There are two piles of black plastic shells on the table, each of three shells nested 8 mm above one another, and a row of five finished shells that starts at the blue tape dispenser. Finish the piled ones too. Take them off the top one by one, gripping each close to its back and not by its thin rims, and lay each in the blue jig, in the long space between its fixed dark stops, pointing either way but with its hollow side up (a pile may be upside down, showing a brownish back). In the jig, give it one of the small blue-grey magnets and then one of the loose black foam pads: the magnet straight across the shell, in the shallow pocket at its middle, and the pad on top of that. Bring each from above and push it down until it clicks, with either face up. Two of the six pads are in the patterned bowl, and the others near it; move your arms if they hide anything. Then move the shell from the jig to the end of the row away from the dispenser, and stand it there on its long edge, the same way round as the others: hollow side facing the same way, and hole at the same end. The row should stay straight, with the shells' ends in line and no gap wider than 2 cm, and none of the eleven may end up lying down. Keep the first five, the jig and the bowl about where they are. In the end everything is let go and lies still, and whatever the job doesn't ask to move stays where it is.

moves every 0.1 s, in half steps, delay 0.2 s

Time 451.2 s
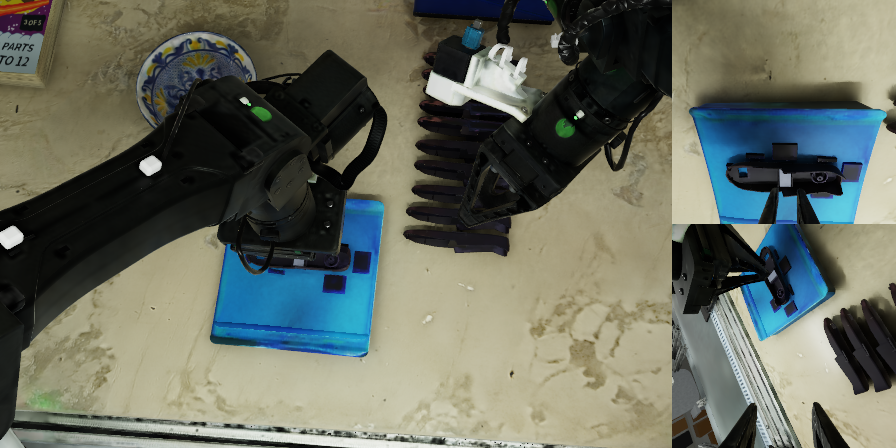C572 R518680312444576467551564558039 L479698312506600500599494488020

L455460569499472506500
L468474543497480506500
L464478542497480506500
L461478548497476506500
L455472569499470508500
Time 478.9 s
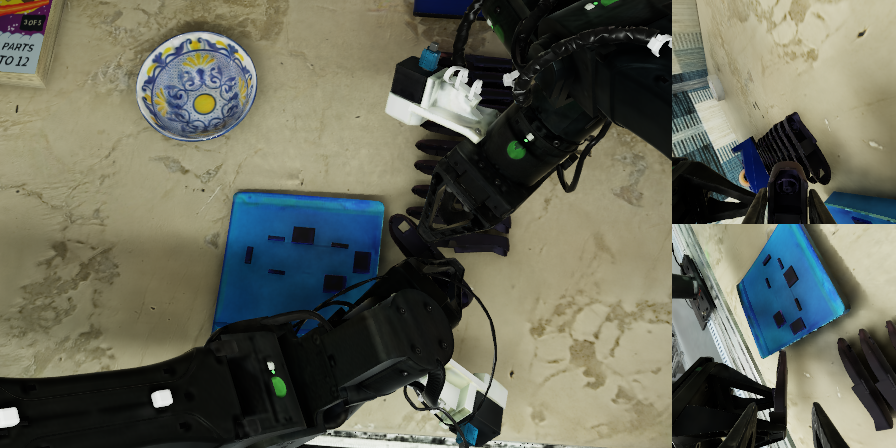C572 R510684310444576468552563558039 L513690300553562558444577468027

hold
hold
hold
hold
hold
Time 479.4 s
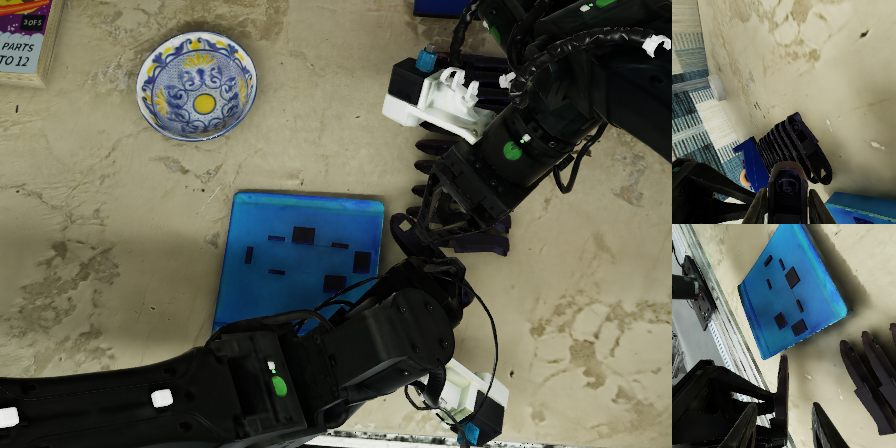C572 R509685309443576467551563558039 L513690300553562558445577468027

hold
R496508496
R491514493
R487518491
R490512497
R490510501
R492512501
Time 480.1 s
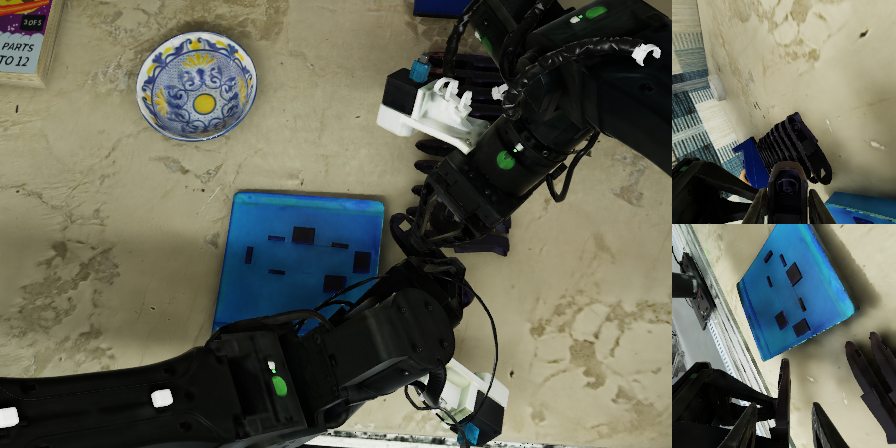C572 R508687308444576466551564558039 L513690300553562558444577468027

R490514497
R492510499
R492508501
R494508501
R496506500
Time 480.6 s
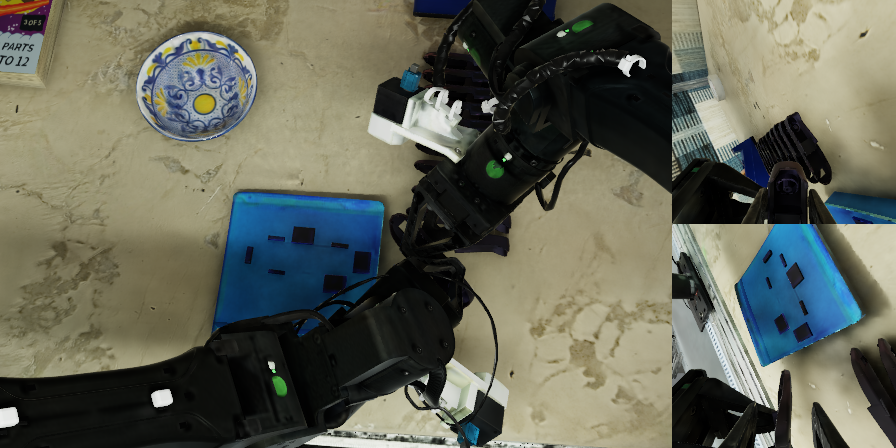C572 R506689307444576467551564558039 L513690300553562558445577468027

R496504500
R498502502502500500462
R500502502502500500462
R500502502502500500484
R500500500502498500494
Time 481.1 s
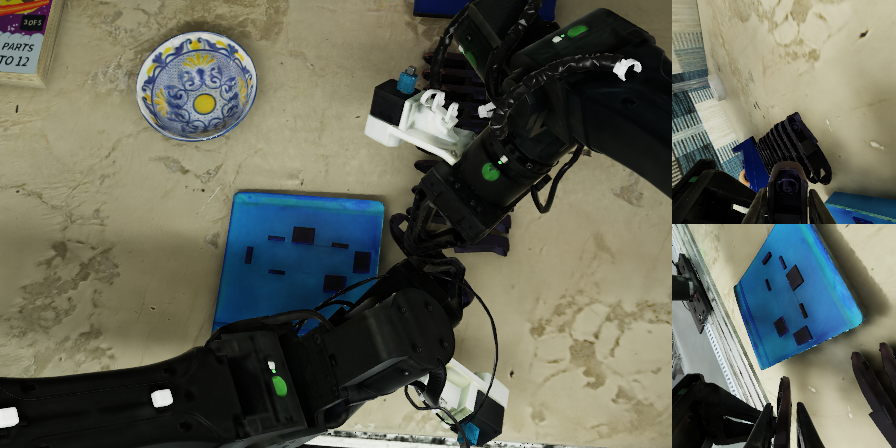C572 R506689307444576467552563558012 L513690300553563558445577468027

R500500500502498500494
R500500500502498500494
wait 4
L502498502502500500523
L502498502502500500523
L502498500502502500520
hold
hold
